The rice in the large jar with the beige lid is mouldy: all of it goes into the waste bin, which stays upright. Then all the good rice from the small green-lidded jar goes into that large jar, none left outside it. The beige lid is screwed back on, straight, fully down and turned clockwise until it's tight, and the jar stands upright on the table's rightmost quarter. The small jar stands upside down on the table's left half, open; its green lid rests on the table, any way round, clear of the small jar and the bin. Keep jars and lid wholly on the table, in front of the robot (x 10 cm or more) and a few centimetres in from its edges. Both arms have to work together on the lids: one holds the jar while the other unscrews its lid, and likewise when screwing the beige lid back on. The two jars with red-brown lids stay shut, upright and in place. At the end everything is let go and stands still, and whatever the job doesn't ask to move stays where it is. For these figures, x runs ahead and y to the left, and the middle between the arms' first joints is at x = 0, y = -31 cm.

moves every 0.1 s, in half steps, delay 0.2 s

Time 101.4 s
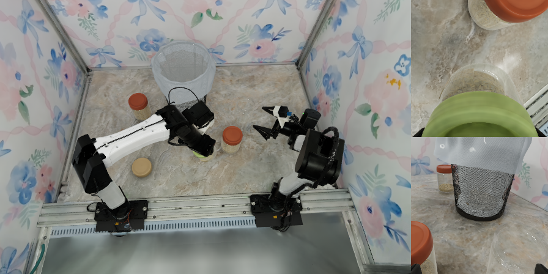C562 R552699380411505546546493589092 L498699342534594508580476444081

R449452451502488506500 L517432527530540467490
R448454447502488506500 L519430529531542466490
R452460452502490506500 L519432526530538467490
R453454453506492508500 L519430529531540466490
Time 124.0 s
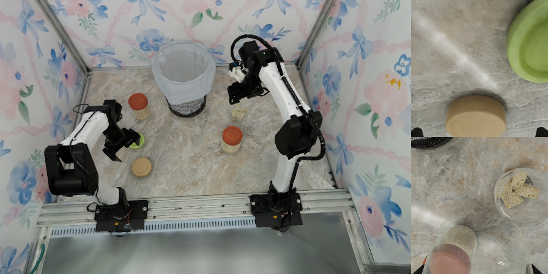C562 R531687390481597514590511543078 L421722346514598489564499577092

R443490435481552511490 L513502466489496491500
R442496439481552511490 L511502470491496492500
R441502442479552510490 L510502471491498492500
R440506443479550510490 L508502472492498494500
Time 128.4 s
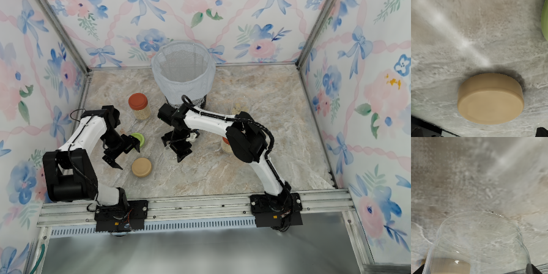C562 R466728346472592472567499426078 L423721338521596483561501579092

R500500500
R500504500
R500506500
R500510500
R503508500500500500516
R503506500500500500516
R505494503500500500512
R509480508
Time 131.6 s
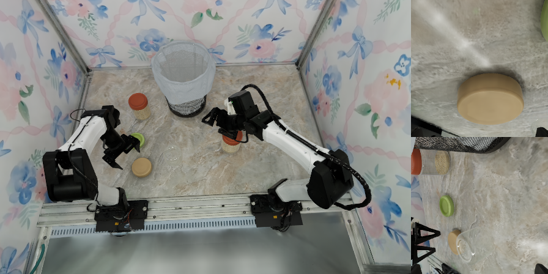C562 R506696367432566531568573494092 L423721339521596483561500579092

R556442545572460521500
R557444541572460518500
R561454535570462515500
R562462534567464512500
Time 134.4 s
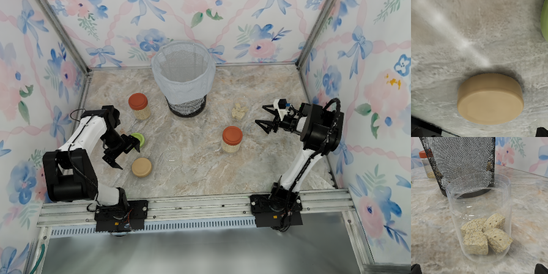C562 R560717396411512544545511588092 L423721339521596483561500579092

R500518503511500491500
R500514503511500491500
R500508503510500494500
R500504503510500494500
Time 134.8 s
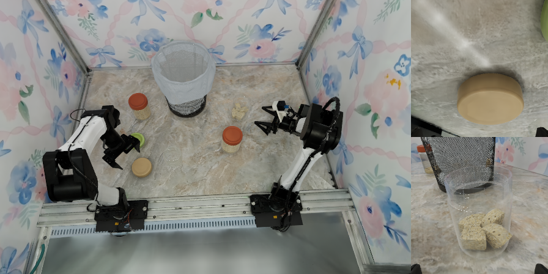C562 R560720396411513544546508589092 L423721339521596483561500579092

R501500502509500495500
R500500500506500495500
R500500500505500496500
R491500505 L503510500500498500500
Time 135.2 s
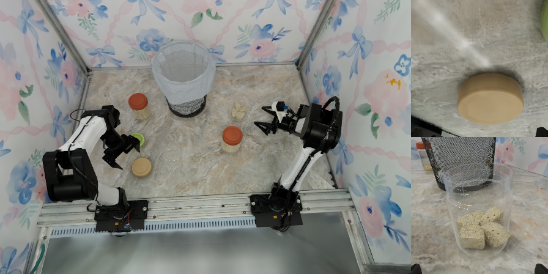C562 R560721397411513545546506589092 L423721339521596483561500579092

R482500510506500501500 L504518502500494500500
R458502522505500503500 L511542504500488500500
R443502535505502506500 L517562504498482501500
R436496545508504506500 L519572505500482500500
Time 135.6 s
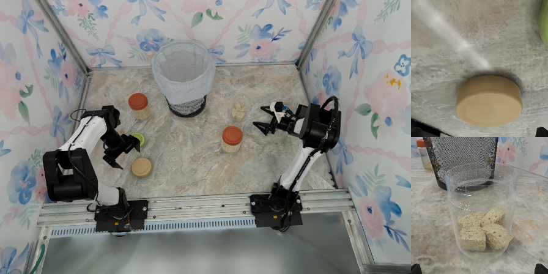C562 R557721397411513544545504589092 L423723339521597484560500580092

R438484554512506508500 L520570509503486500500
R447476555515508508500 L529552507506490501500
R451474551515508508500 L537538498504494499500
R464470548514508507500 L544522487503494497500
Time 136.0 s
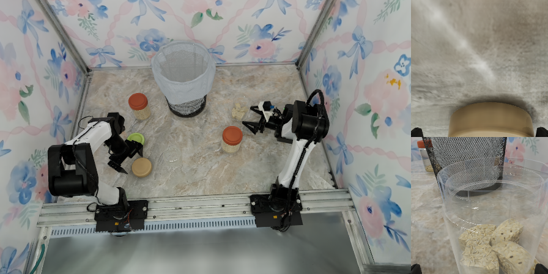C562 R545726400410511542542507590092 L425733338521596483555503584092

R472470542512508505500 L546510483503494497500
R500500500500500500500 L500500500500500500500
R500500500500500500500 L500500500
R503502497 L491500502
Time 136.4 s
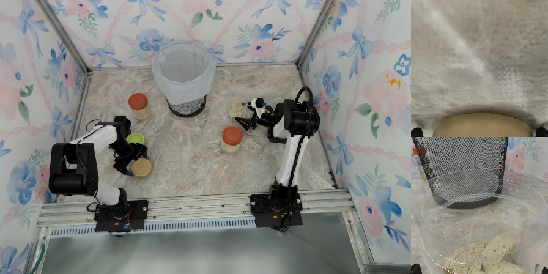C562 R538725405410507542543505590092 L429736337520597484555502584092

L496498501
R504496502
R504496502
R504496502
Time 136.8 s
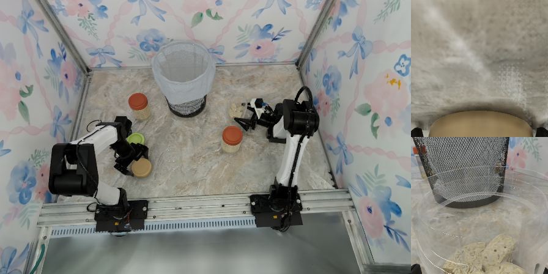C562 R538725404410507542542507590092 L429736337522596484554501584092

R503492503504502502500 L499496498498504501500
R502486506506504501500 L502494499498508501500
R502480509508506501500 L508494494500520500500
R502478512510508502500 L517494489500532500500
R494480515507508502500 L520496486500536500500
R489486517507506502500 L521498485500536500500
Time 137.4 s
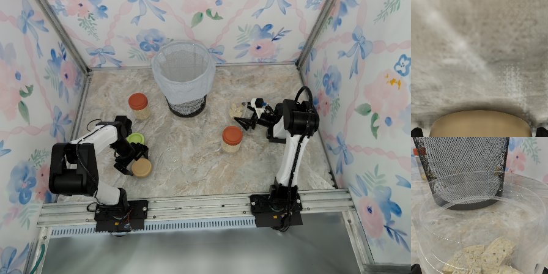C562 R538724405410506543543505590092 L429736337521596484558502582092

R483492517504506502500 L512498490500524500500
R479494518 L508498494500514500500
R484494518 L503498495500508500500
R493494516 L503498495
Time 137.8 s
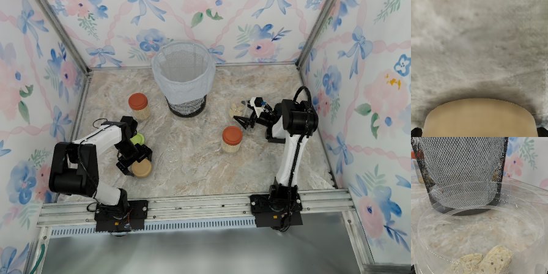C562 R536723406410505544544503590092 L432736335518596481569501572092

R499494514 L503498495
R500496513 L503498495
R500496513 L502498496500502500481
R499496511 L502498496500502500481
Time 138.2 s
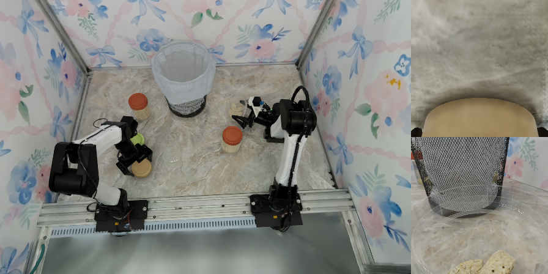C562 R535722406410504544544503590092 L432736335518597481570501571092

R499496508 L500498497500500500488
R499498506 L502498499500500500488
R498498504 L500498500500500500488
R500500503500500500477
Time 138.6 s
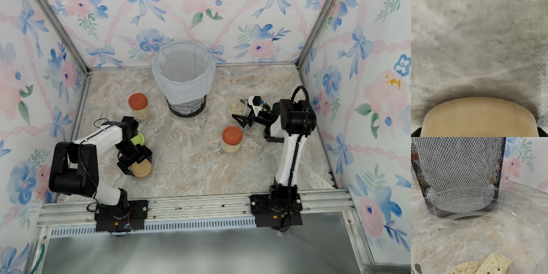C562 R535722408411504545545502589092 L432736335518596480571501570086

R500500500500500500477
R500500500500498500486
R499500498500498500487
R499500498500498500487
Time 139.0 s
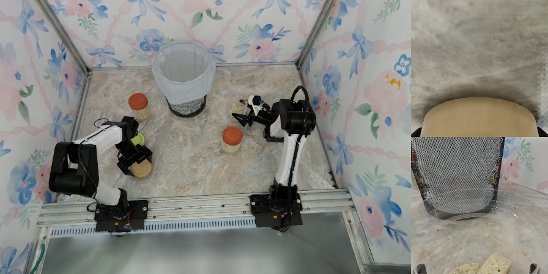C562 R535722408411504546546502589084 L432736335518596480571501570086

L501488502
L501476502
R500488500 L502450506505498493490
R502476499 L505432509508494488490
R500440500500504497490 L512424514514490476490
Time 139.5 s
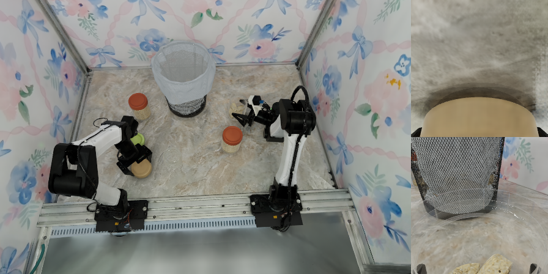C562 R535722408411504546546502589084 L432734335518597481571501570086

R500404500503506495490 L517426514515486464490
R495378494511510491490 L523438512515488462490
R491376489517514489490 L530446514515490462490
R489398483513516487490 L535450517518492462490
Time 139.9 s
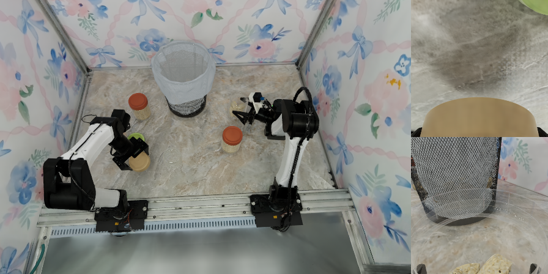C562 R535715409412505547547503588084 L433722338527596491567488573086

R494442487505512491490 L530462517514494470490
R489450481507516486490 L532460520516492469490
R484446472511520485490 L536456525517492467490
R478432461514520483490 L539450528520490465490
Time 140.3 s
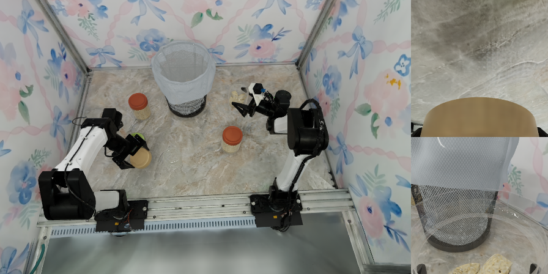C562 R533699407415505552552495585084 L436716339540592499562474574086

R467418452524524482490 L545436535525486458490
R464426447527528480490 L550424544530482452490
R460454442526530478490 L549410550530480449490
R465470449525532479490 L546402552529480447490
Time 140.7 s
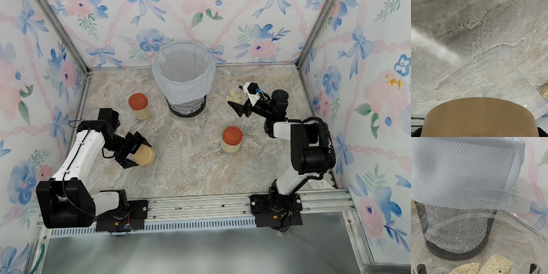C562 R527689400420508559558486581084 L441710340552585508555460573086

R483482467521530482490 L537414547522484455490
R491486476521532485490 L534408550521488459490
R489484478524530485490 L534402550519492461490
R483478470527528485490 L535394551520494462490
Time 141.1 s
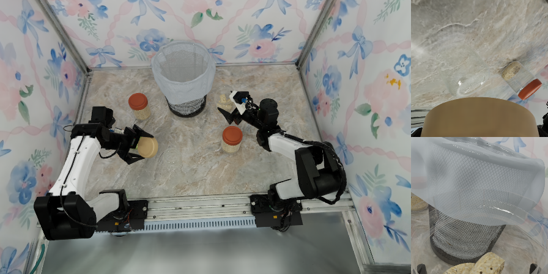C562 R518686391426510566562474574084 L446699344566572521539443572086

R477474467530528486490 L547398550517500465490
R477470467533530486490 L558406548511506467490
R485470473531530490490 L559420542507510471490
R483466473535532489490 L569434542502514475490
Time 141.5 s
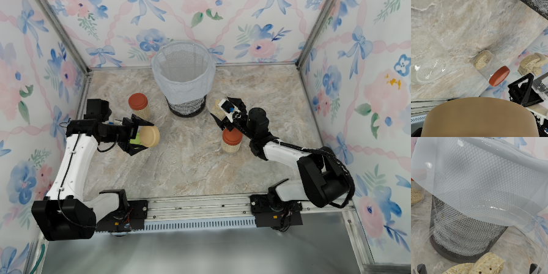C562 R511688384432512572565464567084 L450686350574562528529434569086

R476458471539534488490 L576444538499518480490
R487456482535530495490 L563456531502514483490
R485464482535530492490 L553464529503512485490
R483464480536534490490 L543470524501508486490
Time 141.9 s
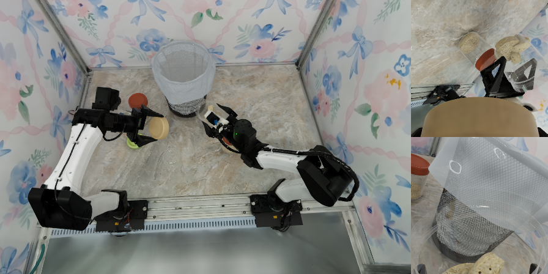C562 R502689376438511578565450558084 L460679354580557520530433568086

R466464466538534486490 L536472525503508487490
R458460459538532486490 L528474521505506488490
R484444484534530497490 L515478518507502489490
R494434492531530503490 L511480517507502489490
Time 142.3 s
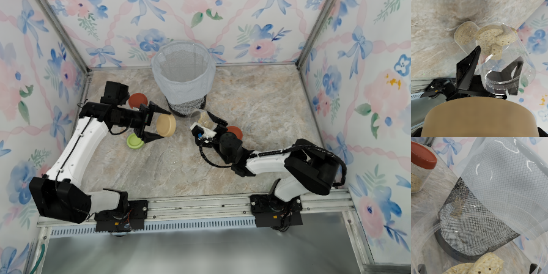C562 R494693369446509583560435547084 L466677355581556516532435569086

R495436491528528505490 L513480515507502489490
R487446485527526504490 L513480515508502491490
R487454482521520503490 L512482514508502491490
R497458487518518506490 L507486512505502493490
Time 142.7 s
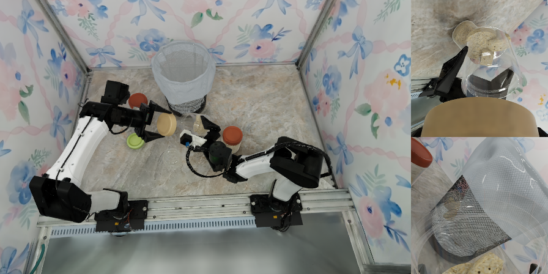C562 R489691365454503589559426533084 L466676356582555516531434569086

R502456493515518508490 L504492507503502495490
R499458493515514508490 L501496504
R498464491512512508490
R498466491511510507490
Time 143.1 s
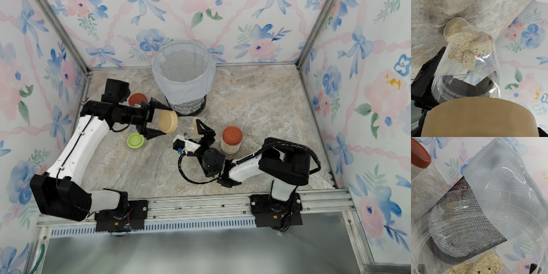C562 R486691362459499591557422525084 L468674357584551516529431567086

R497466490509510508490
R496466493509508508490
R498468494508508509490
R503470497508506509490
